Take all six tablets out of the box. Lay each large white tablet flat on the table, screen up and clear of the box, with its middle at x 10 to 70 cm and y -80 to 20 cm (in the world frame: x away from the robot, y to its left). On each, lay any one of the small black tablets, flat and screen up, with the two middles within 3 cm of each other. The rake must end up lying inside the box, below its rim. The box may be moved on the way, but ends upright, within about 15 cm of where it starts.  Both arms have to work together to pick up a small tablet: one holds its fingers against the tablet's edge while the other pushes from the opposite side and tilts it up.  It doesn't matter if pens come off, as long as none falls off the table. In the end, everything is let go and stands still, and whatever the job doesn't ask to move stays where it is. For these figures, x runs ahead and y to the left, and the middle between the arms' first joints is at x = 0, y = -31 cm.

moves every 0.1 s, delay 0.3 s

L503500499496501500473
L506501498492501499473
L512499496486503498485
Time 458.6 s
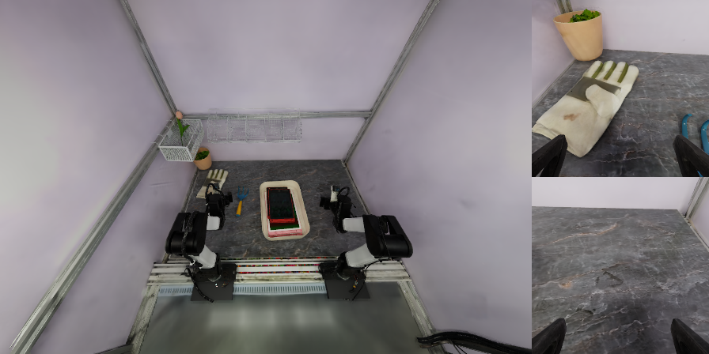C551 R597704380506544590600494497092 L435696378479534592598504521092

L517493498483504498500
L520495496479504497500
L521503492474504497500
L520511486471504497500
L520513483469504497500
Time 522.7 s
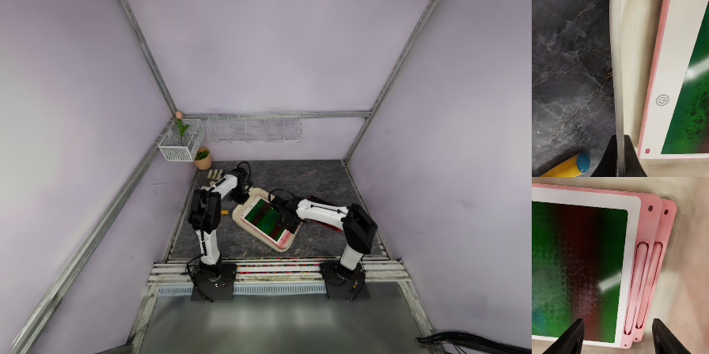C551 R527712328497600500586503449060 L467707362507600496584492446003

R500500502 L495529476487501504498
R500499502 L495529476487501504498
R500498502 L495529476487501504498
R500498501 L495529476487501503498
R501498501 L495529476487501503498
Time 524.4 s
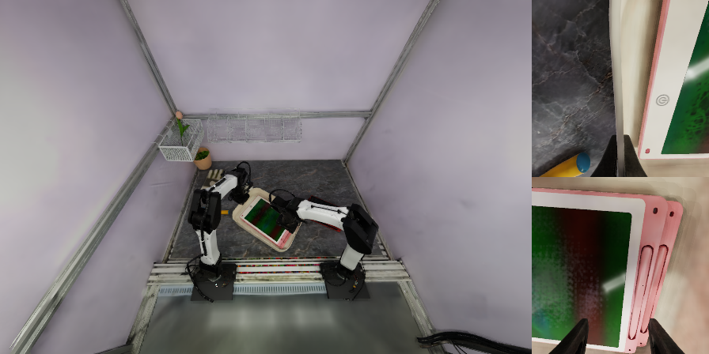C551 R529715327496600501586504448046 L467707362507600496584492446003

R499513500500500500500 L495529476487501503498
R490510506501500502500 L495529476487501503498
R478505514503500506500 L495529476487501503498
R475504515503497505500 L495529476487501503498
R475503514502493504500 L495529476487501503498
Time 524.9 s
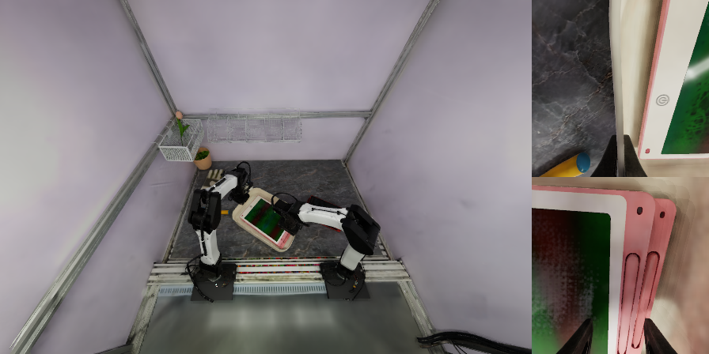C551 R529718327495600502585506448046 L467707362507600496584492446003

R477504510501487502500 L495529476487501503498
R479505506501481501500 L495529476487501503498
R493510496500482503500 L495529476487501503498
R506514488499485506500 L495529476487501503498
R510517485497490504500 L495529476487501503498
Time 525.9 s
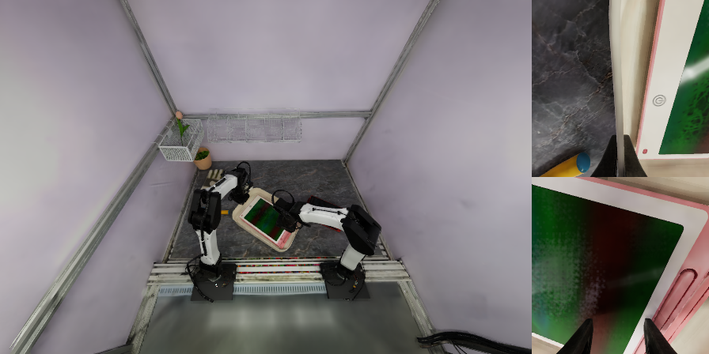C551 R523717331483598508592519465045 L467707362507600496584492446003

R471498513505497509500 L495529476487501503498
R469496515505497510500 L495529476487501503498
R470492515505497510500 L495529476487501503498
R472489514505497510500 L495529476487501503498
R477489510504497508500 L495529476487501503498
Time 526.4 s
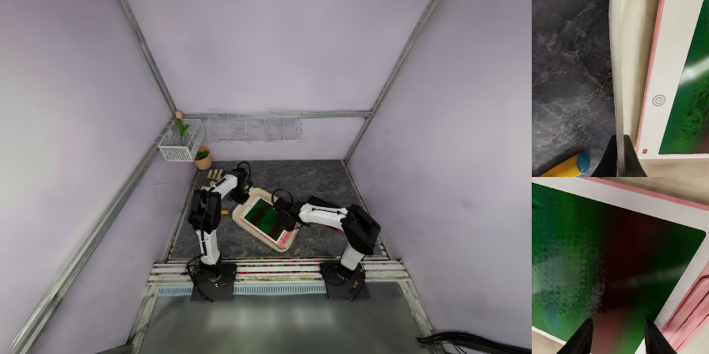C551 R519716334478597511591525467045 L467707362507600496584492446003

R481490507503497507500 L495529476487501503498
R484490505502497505500 L495529476487501503498
R485489504502497505500 L495529476487501503498
R487488502501497504500 L495529476487501503498
R491489500500498502500 L495529476487501503498
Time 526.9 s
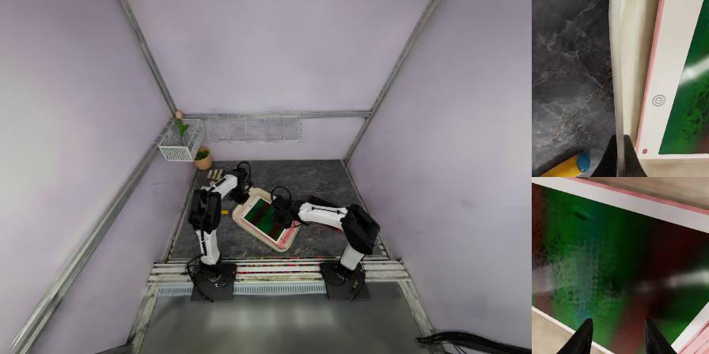C551 R515714337472595515589531468045 L467707362507600496584492446003

R492488499500498502500 L495529476487501503498
R492486499500498502500 L495529476487501503498
R492488499500498503500 L495529476487501503498
R491489500500498503500 L495529476487501503498
R491491500501498503500 L495529476487501503498
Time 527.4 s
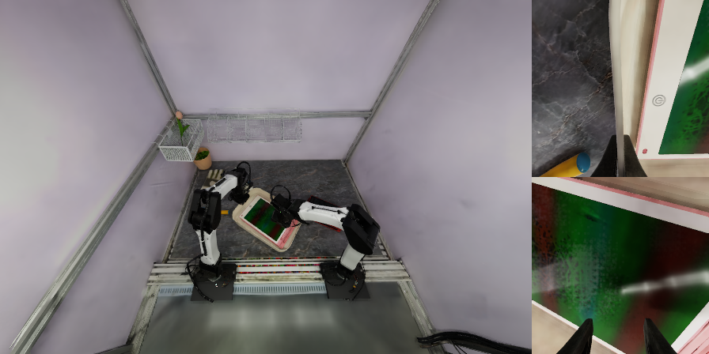C551 R514711337472595515590531468045 L467707362507600496584492446003

R491492500501498503500 L495529476487501503498
R490492501501498504500 L495529476487501503498
R491492501501498503500 L495529476487501503498
R491493500501498503500 L495529476487501503498
R493495500501498503500 L495529476487501503498
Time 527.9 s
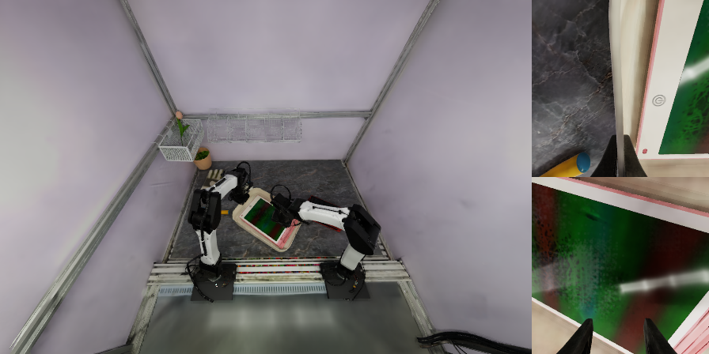C551 R514711337472595515590531468045 L467707362507600496584492446003

R495498498 L495529476487501503498
R497499499 L495529476487501503498
R498500500 L495529476487501503498
L495529476487501503498
L495529476487501503498
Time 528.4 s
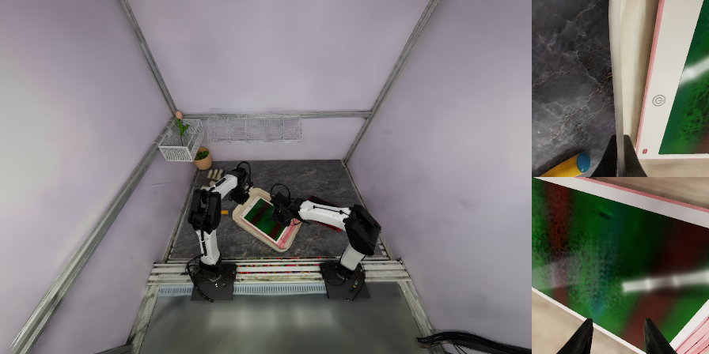C551 R512709337470594515589534470045 L467707362507600496584492446003

L495529476487501503498
L495529476487501503498
L495529476487501503498
R501501499 L495529476487501503498
R501491499 L495529476487501503498
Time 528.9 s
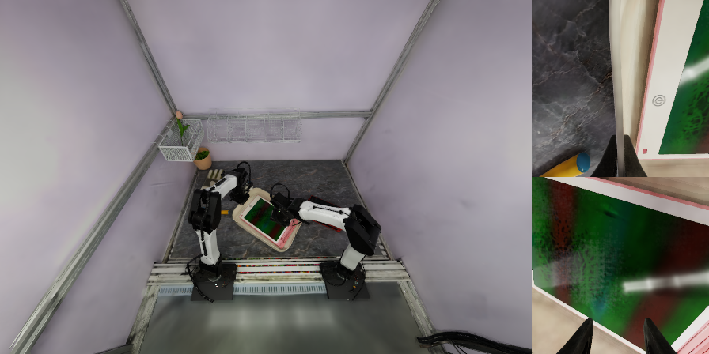C551 R512708338469594515589535470045 L467707362507600496584492446003

R502480499499500499500 L495529476487501503498
R506461496497503496500 L495529476487501503498
R510446495495505493500 L495529476487501503498
R519455490492509488500 L495529476487501503498
R531473484488513483500 L495529476487501503498
R540500478484515478500 L495529476487501503498
R543514477483516476500 L495529476487501503498
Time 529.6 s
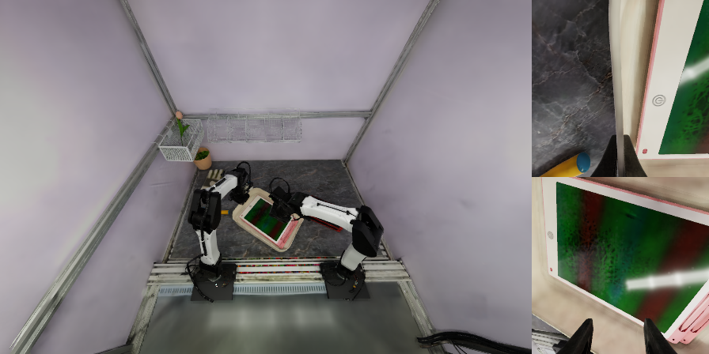C551 R510692339468593516588536469045 L467707362507600496584492446003

R537531480486514479500 L495529476487501503498
R531543484489511482500 L495529476487501503498
R526549488491509485500 L495529476487501503498
R519539493494506489500 L495529476487501503498
R512533497497505493500 L495529476487501503498
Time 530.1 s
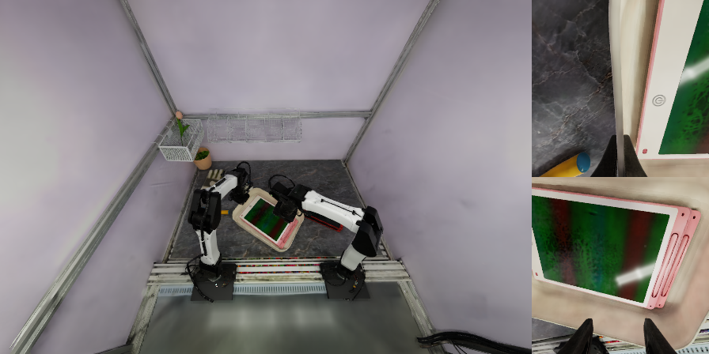C551 R522694332488599505587513452045 L467707362507600496584492446003

R509529499499504495500 L495529476487501503498
R510529499499503495500 L495529476487501503498
R510526499499503495500 L495529476487501503498
R509523500499503496500 L495529476487501503498
R509521500499503496500 L495529476487501503498
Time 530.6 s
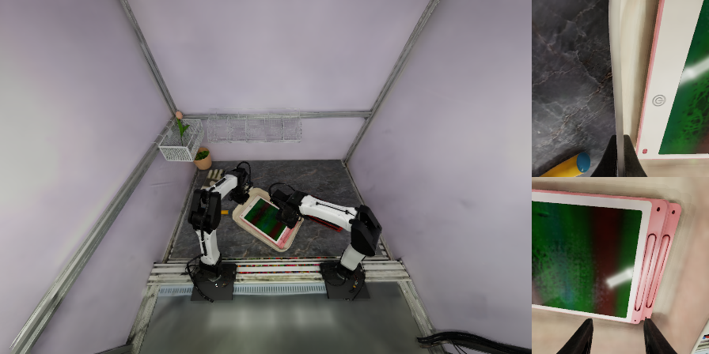C551 R525704329492600502586508450045 L467707362507600496584492446003

R509519500499503496500 L495529476487501503498
R509518500499503495500 L495529476487501503498
R509518500499503495500 L495529476487501503498
R510518499498503495500 L495529476487501503498
R511517499498503495500 L495529476487501503498
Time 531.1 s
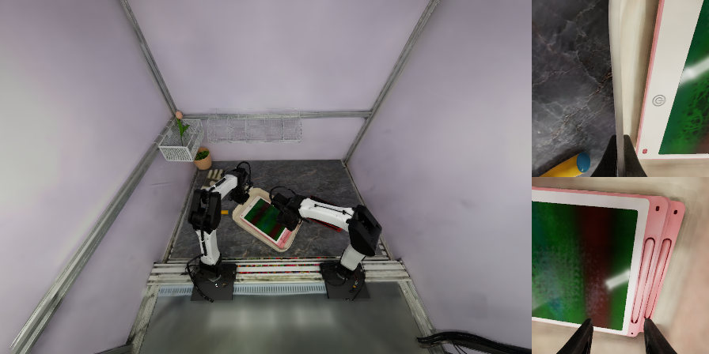C551 R525708329491600503586509450045 L467707362507600496584492446003

R510514499498503495500 L495529476487501503498
R510512499498502495500 L495529476487501503498
R510511499498502494500 L495529476487501503498
R510511498498502494500 L495529476487501503498
R511511498498503494500 L495529476487501503498
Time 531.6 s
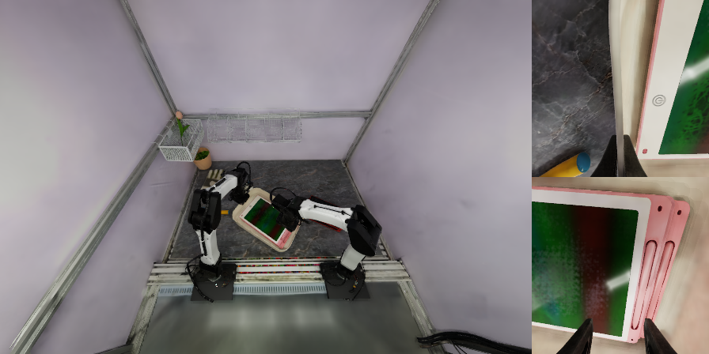C551 R525709329490599503586510450045 L467707362507600496584492446003

R510511498497502494500 L495529476487501503498
R508509498498502495500 L495529476487501503498
R505505498498501497500 L495529476487501503498
R504501499 L495529476487501503498
R502500500 L495529476487501503498
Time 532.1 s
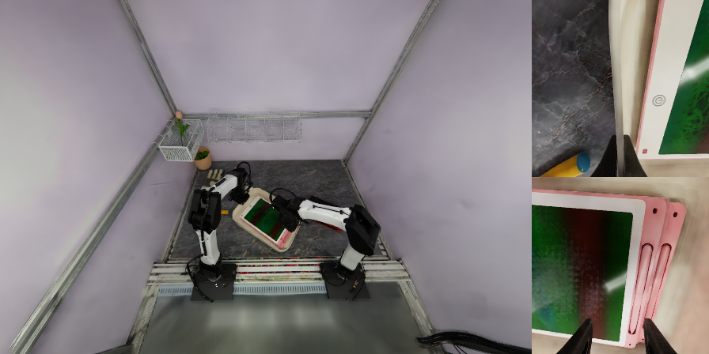C551 R526712329494600502586506449045 L467707362507600496584492446003

L495529476487501503498
L495529476487501503498
L495529476487501503498
L495529476487501503498
L495529476487501503498
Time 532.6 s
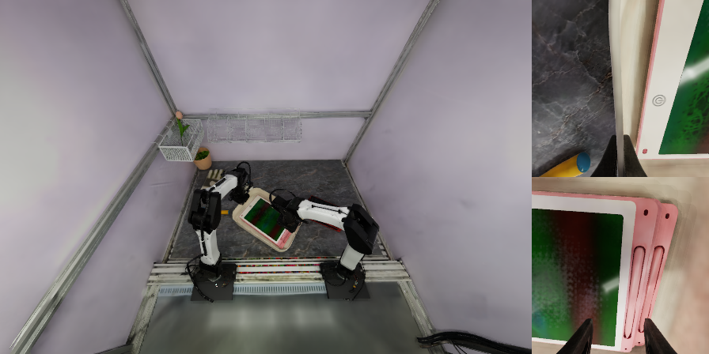C551 R527712329496600501585505448045 L467707362507600496584492446003

R500508498 L495529476487501503498
R500516497501500501500 L495529476487501503498
R500519497 L495529476487501503498
R496517500 L495529476487501503498
R494513502502500502500 L495529476487501503498
R496511501501500501500 L495529476487501503498
R484505509503500505500 L495529476487501503498
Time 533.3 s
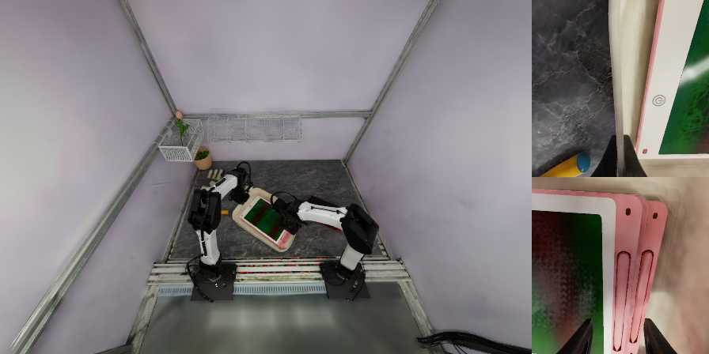C551 R530718327497600500585502448045 L467707362507600496584492446003

R472500517506500508500 L495529476487501503498
R471500517505494508500 L495529476487501503498
R472500515505489507500 L495529476487501503498
R477500510504485505500 L495529476487501503498
R478500507503482504500 L495529476487501503498
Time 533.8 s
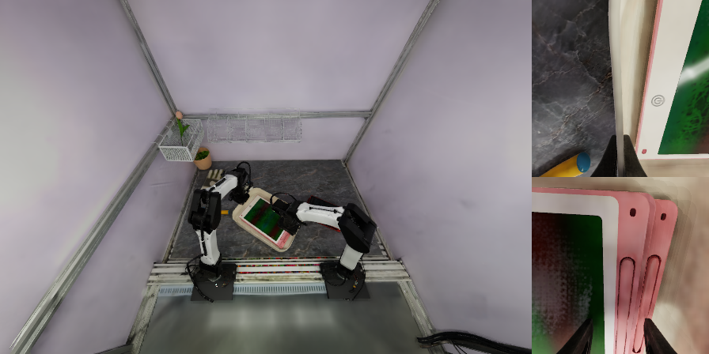C551 R527719329495600502585505448045 L467707362507600496584492446003

R489504500503484507500 L495529476487501503498
R500508492502486510500 L495529476487501503498
R504512489500489508500 L495529476487501503498
R504514488498492503500 L495529476487501503498
R493507496499494503500 L495529476487501503498
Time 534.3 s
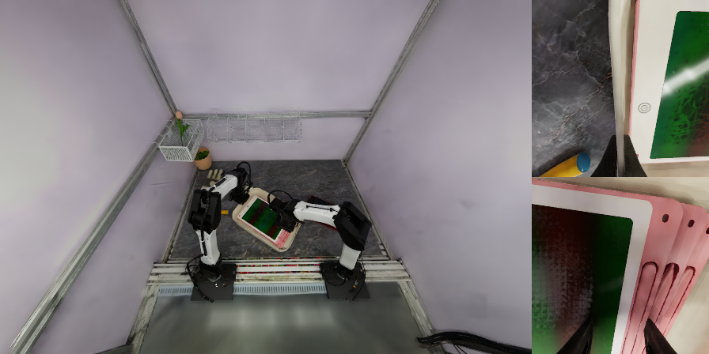C551 R525719331491599505591510460046 L467707362507600496584492446003

R482501505502495507500 L495529476487501503498
R482501505502496507500 L495529476487501503498
R473495511505496510500 L495529476487501503498
R465491517507495513500 L495529476487501503498
R460488521509496515500 L495529476487501503498
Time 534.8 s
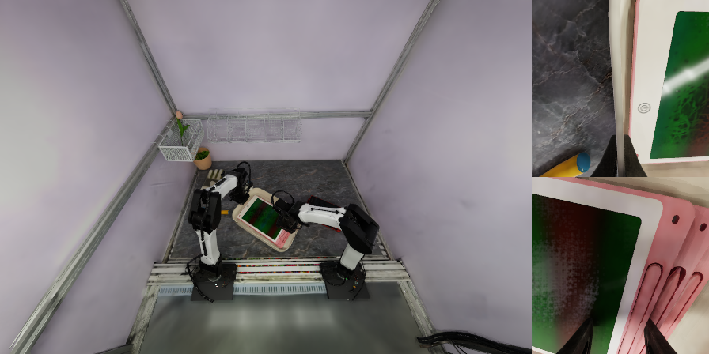C551 R524719331486599506592515464046 L467707362507600496584492446003

R458483523510496517500 L495529476487501503498
R457478524511496518500 L495529476487501503498
R457476525512497519500 L495529476487501503498
R456473526512497519500 L495529476487501503498
R456471526512497519500 L495529476487501503498
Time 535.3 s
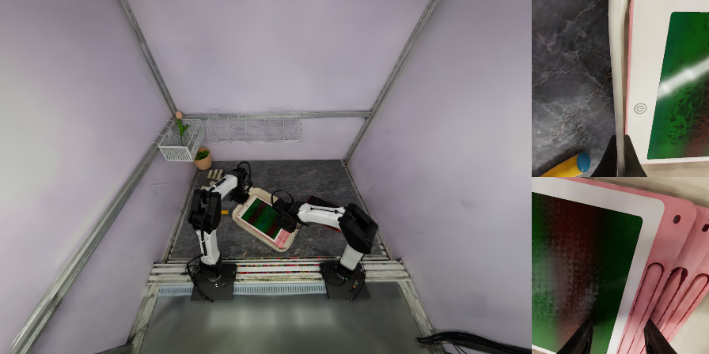C551 R523719331485599506592516465046 L467707362507600496584492446003

R456468526512497519500 L495529476487501503498
R457467525512497519500 L495529476487501503498
R459466524511497518500 L495529476487501503498
R459464524511497518500 L495529476487501503498
R459462523511497518500 L495529476487501503498
R459463523511497518500 L495529476487501503498
R460465523512497518500 L495529476487501503498
R460466523512497519500 L495529476487501503498
R460467523512497519500 L495529476487501503498
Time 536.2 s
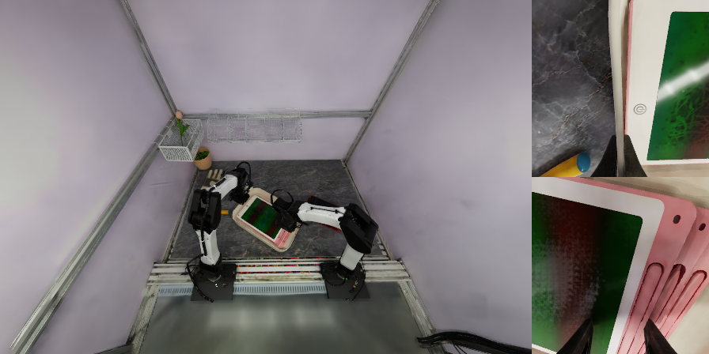C551 R523717331486599506592515465046 L467707362507600496584492446003

R460467523512497519500 L495529476487501503498
R460467523512497519500 L495529476487501503498
R460468523512497518500 L495529476487501503498
R462471522512497518500 L496529476487500503498
R462473522512497518500 L496529476487500503498
R462474522512497518500 L496529476487501503498
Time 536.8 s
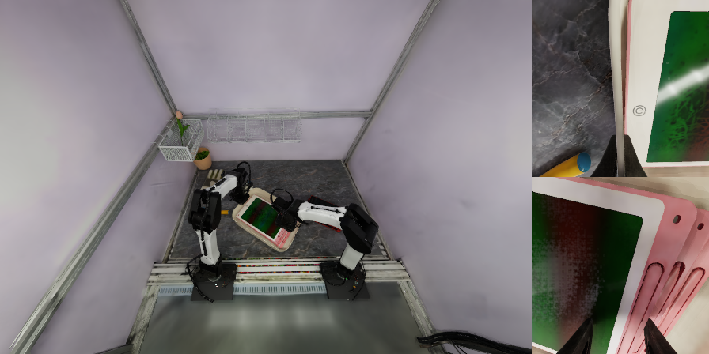C551 R523716331486599506592515465046 L467707363507600497584493446003

R462474522512497518500 L496529476487501503498
R463471529518499515500 L496529476487501503498
R464468536524501512500 L496529476487500503498
R464465534529502510500 L496529476487500503498
R463462532533504509500 L496529476487501503498
R464461531534505510500 L496529476486501503498
R465461529535506510500 L496529476486501503498
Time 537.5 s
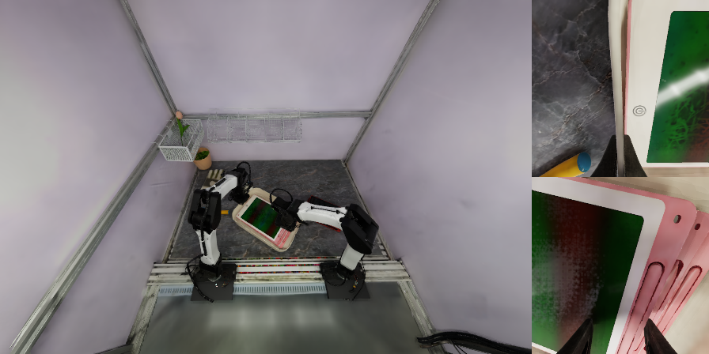C551 R523715332490599512594513468046 L467707363506600497584493446003

R466464528534506511500 L497529476486501503498
R467466526534506511500 L497529476487501503498
R469469524533507511500 L498529475487501503498
R470471522533507511500 L498529475486501503498
R472472521533507511500 L498529475486501502498
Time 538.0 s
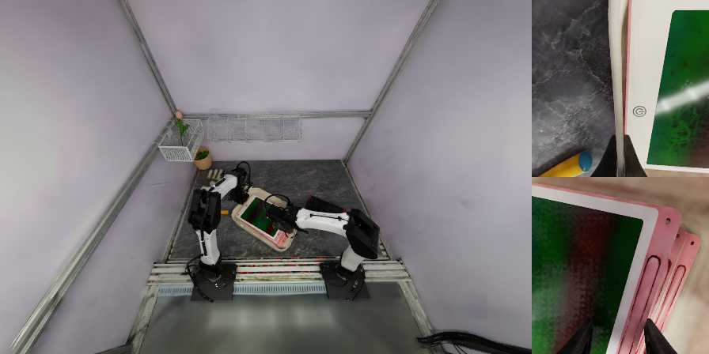C551 R522710333499594535595512471046 L466707363506600497584493447003

R473474520532507510500 L498529475486501502498
R475476519529510510500 L498529475486501503498
R476479519525514510500 L498529475487501503498
R477481520519520511500 L498529475487502503498
R477481521515524511500 L498529475487502503498
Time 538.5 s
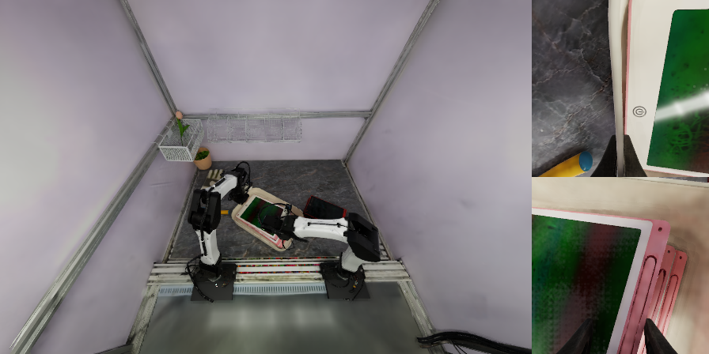C551 R522705335506582557595512472046 L466707363506600497585493447003

R476480523513526514500 L498529475486502503498
R475481523513527515500 L499529475486502503498
R472480522508520521500 L499529475486502502498
R468480520503513526500 L499529475486502502498
R467478518500505531500 L500528475486502502498
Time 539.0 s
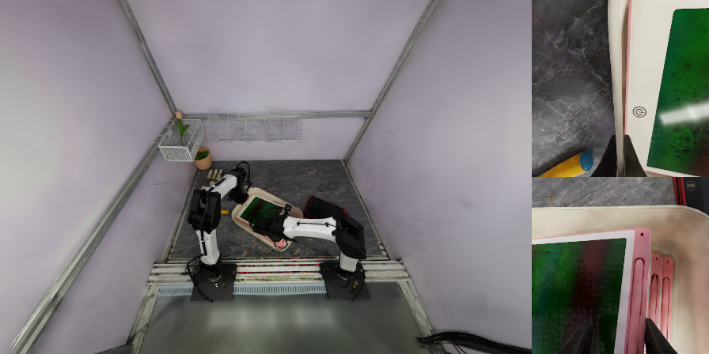C551 R522700337525576559586511449046 L466707363506600497585493447003

R465473519497502535500 L500529475486502502498
R466470518499497538500 L500529475486502502498
R468472516502494537500 L500529475486502502498
R472480514503491535500 L500528475486502502498
R476488512503489531500 L500528475486502502498
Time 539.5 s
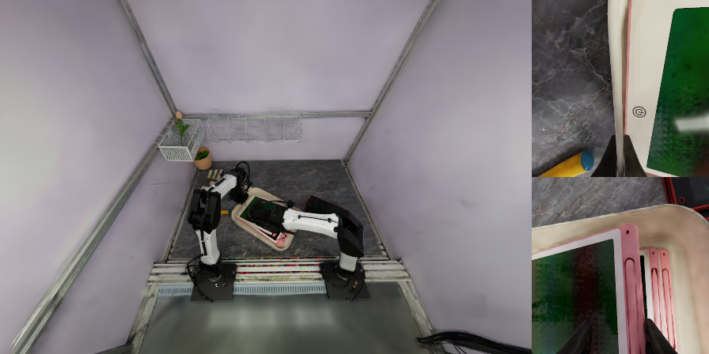C551 R520693338511586550578524443046 L466707363506600497585493447003

R479493510505488528500 L500528475486502502498
R481493510507488526500 L500529475486502502498
R481493511510490525500 L500529475486502502498
R481493513512492525500 L500529475486502502498
R482493514515495526500 L500529475486502502498
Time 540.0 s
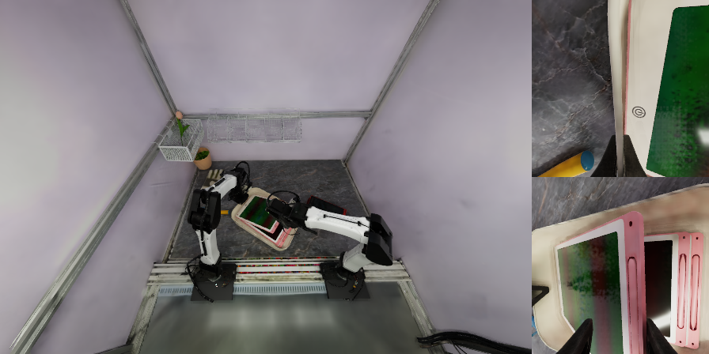C551 R517690339481586548574544450046 L466707363506600497585493447003

R483493514516498526500 L500529475486502502498
R483490513518499526500 L500529475486502502498
R483486513518500527500 L500529475486502502498
R486486512518500526500 L500529474486502502498
R489486510517500525500 L500529475486502502498
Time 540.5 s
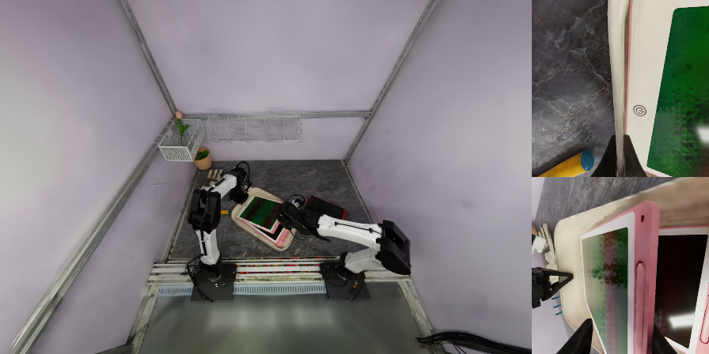C551 R514692340459572555563566460046 L466707363506600497585493447003

R488483510514500521500 L500529475486502502498
R491483508510501515500 L500529475486502502498
R494485506507501510500 L500529475486502502498
R498492504505501506500 L500529475486502502498
R501498502503501503500 L500529475486502502498
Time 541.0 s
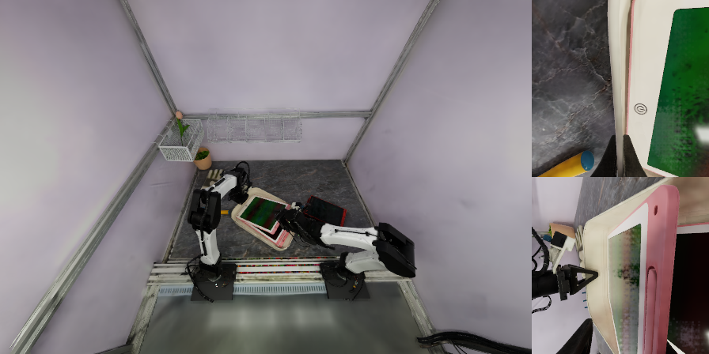C551 R511690343444553564547583471046 L466707363506600497585493447003

R502501501 L500529475486502502498
R503502501 L500529475486502502498
R502501501 L500529475486502502498
R502501501 L500528475486502502498
R502500501 L500529475486502502498
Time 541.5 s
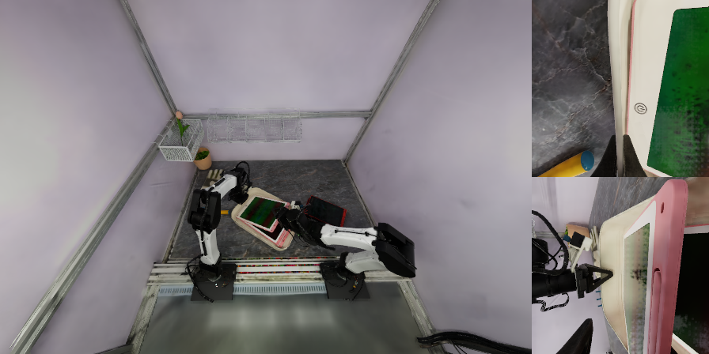C551 R510688343442548565542587474046 L466707363506600497585493447003

R502501501 L500529475486502502498
R501501501 L500529475486502502498
L500529475486502502498
R502504500500500499460 L500529475486502502498
R504508498500500500460 L500529475486502502498
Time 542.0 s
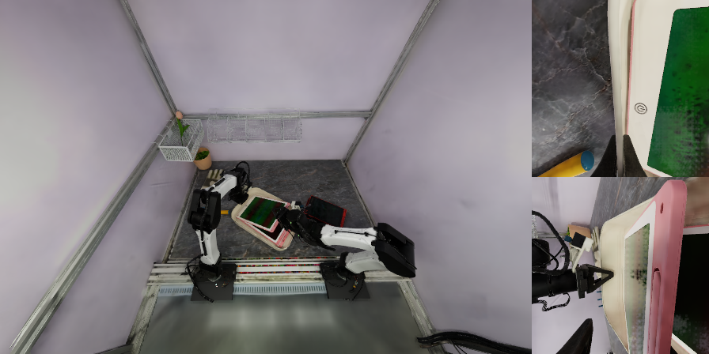C551 R510688344442547566542587474046 L466707363506600497585493447003

R504511498500500500476 L500529475486502502498
R504510498500500501495 L500529475486502502498
R503508499500500500495 L500529475486502502498
R502508499 L500529475486502502498
R509497495503500506496 L500529475486502502498
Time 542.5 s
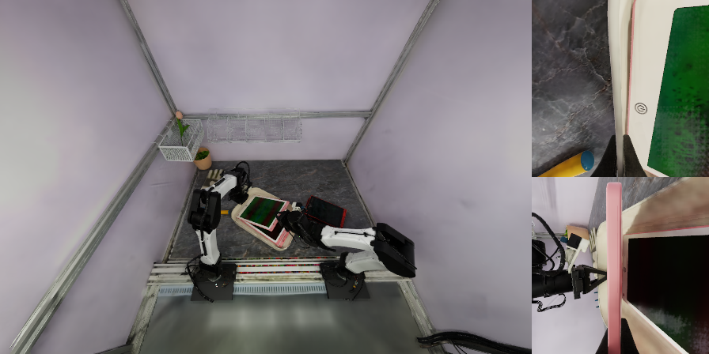C551 R511690343442547566542587475005 L466707363506600497585493447003

R516487491507500512496 L500529475486502502498
R521480487509500515496 L500529475486502502498
R521472487510500517496 L500529475486502502498
R517465489511500520496 L500529475486502502498
R515459490513500522496 L500529475486502502498
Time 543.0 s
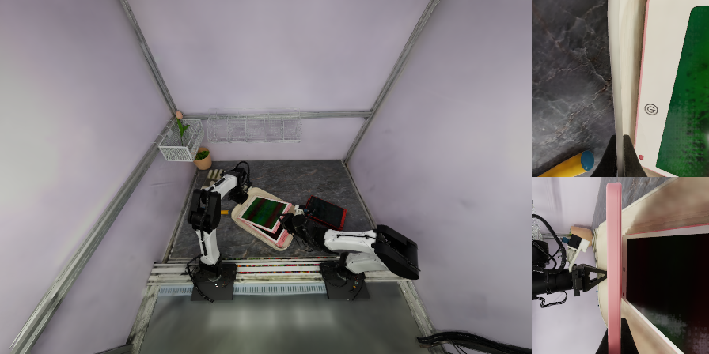C551 R517691340440542568537590478005 L466707363506600497585493447003

R516456487514498524496 L500529475486502502498
R518456484514497525496 L500529475486502502498
R522463498511500519496 L500529475486502502498
R524470513507503514496 L500529475486502502498
R526477524504505509496 L500529475486502502498
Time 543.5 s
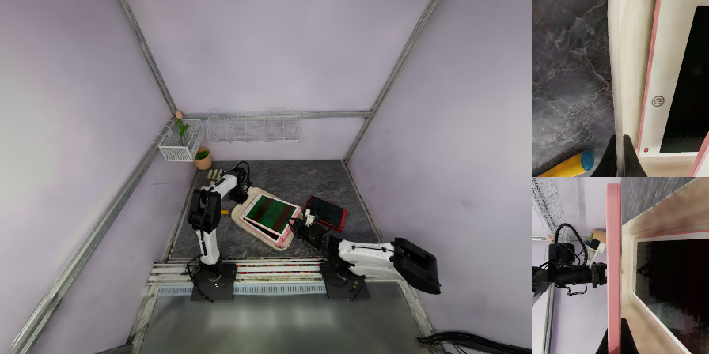C551 R528686334435524572522597488005 L466707363506600497585493447003

R526483525503505506496 L500529475486502502498
R524487523502504504496 L500529475486502502498
R522488522502503503496 L500529475486502502498
R513488515503501503496 L500529475486502502498
R512485516504501503496 L500529475486502502498
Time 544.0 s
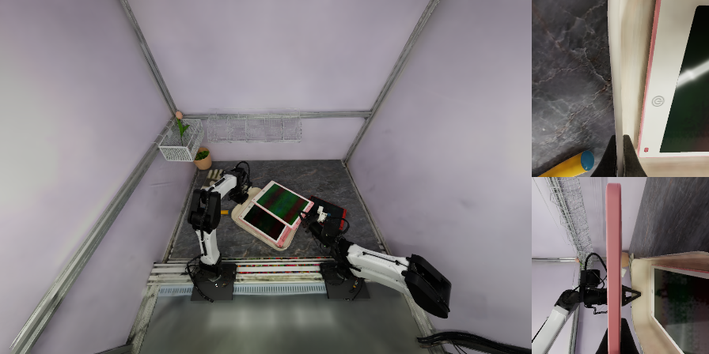C551 R542680345445514582511599490005 L466707363506600497585493447003

R514483520504502503496 L500529475486502502498
R521480526505504504496 L500529474486502502498
R516474523507503505496 L500529475486502502498
R511468523509502505496 L500529475486502502498
R509464524510501505496 L500529475486502502498
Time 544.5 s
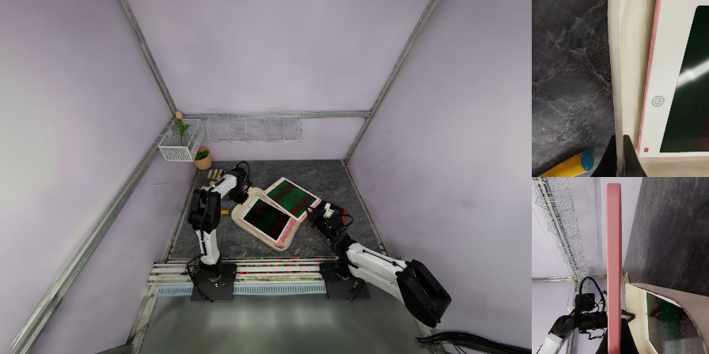C551 R555684353457520588513598484005 L466707363506600497585493447003

R513464527510503505496 L500529475486502502498
R519465529510505505496 L500529475486502502498
R521467531510506504496 L500529475486502502498
R522469533510506503496 L500529475486502502498
R524469535510507503496 L500529475486502502498
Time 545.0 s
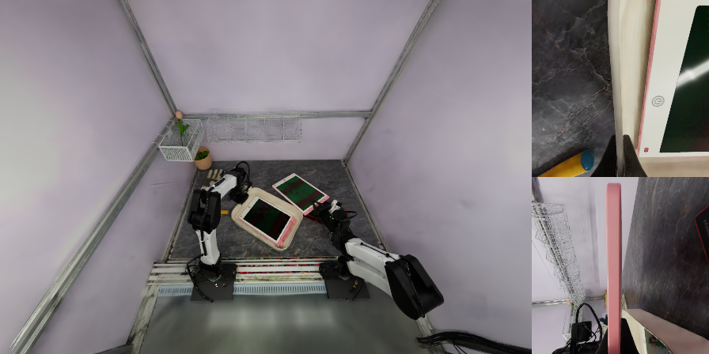C551 R567684363469522593511597481005 L466707363506600497585493447003

R516468528510504503496 L500529475486502502498
R517467529510504502496 L500529475486502502498
R519468531510505502496 L500529475486502502498
R526471535509507501496 L500529475486502502498
R520473529509505501496 L500529475486502502498
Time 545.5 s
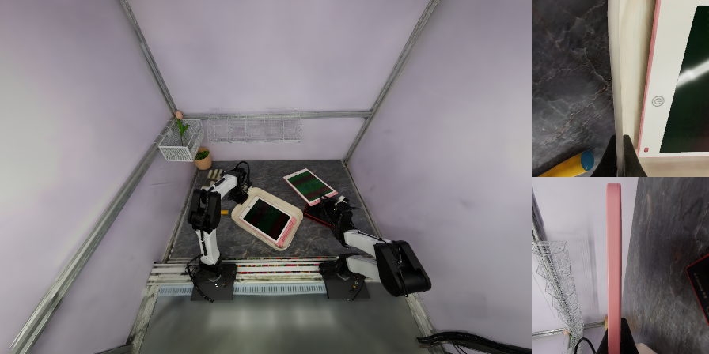C551 R579684373482523596509597478005 L466707363506600497585493447003

R520473529509505501496 L500529475486502502498
R522473531509506501496 L500529475486502502498
R528473537509508501496 L500529475486502502498
R523473530509507501496 L500529475486502502498
R524474530509507501496 L500529475486502502498
